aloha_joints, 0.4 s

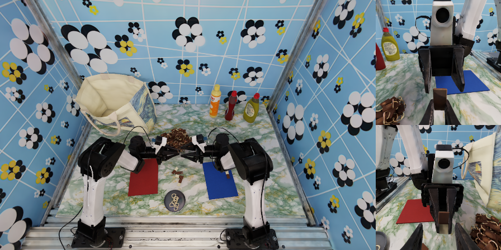R joints 18 120 46 74 -74 1, 333 -30 138, -3 100 0, 100 3 -2, 40. L joints -22 125 49 76 68 0, 339 4 120, 0 -100 0, -100 0 1, 13. Camera -120 -60 886, 63 1 -77, 1 -100 -1
[-0.386, 2.188, 0.857, 1.331, 1.194, -0.001, 0.14, 0.312, 2.100, 0.810, 1.289, -1.294, 0.013, 0.43]

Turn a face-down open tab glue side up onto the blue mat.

[-0.386, 2.191, 0.857, 1.331, 1.194, -0.001, 0.11, 0.354, 2.094, 0.839, 1.249, -1.231, -0.002, 0.43]
